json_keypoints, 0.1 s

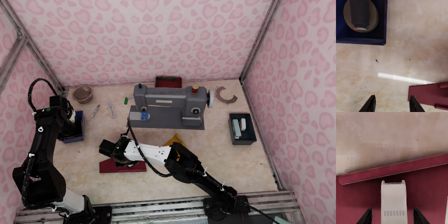R 238 131 35, 26 3 -96, 12 -99 0, 48. L 319 352 165, 18 3 -98, 18 -98 0, 40. Camera -137 -36 998, 55 -4 -83, -7 -100 0
{"right": {"points": [206.3, 127.3, 150.8, 233.7, 165.4, 35.2, 242.2, 97.5, 35.1]}, "left": {"points": [297.5, 348.6, 282.9, 324.7, 322.6, 165.0, 314.0, 381.6, 164.8]}}

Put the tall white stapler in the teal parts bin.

{"right": {"points": [207.2, 126.6, 149.7, 233.2, 165.4, 33.8, 242.2, 96.5, 33.6]}, "left": {"points": [297.3, 348.7, 282.9, 324.4, 322.8, 165.1, 313.8, 381.5, 164.8]}}
